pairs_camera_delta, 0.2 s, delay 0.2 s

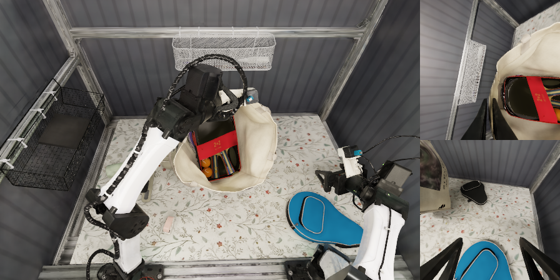R 409 102 758, -25 -30 92, 96 -21 19, 94. L 43 -128 650, 41 -37 83, 21 93 31, 8. Camera 865, 0 -64 -77

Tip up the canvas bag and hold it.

R: rotation rx=-0.1 ry=+0.0 rz=+0.1 grip=+1 | L: position x=+8 y=-31 z=-8 rotation rx=+6.6 ry=+3.9 rz=-2.0 grip=-8
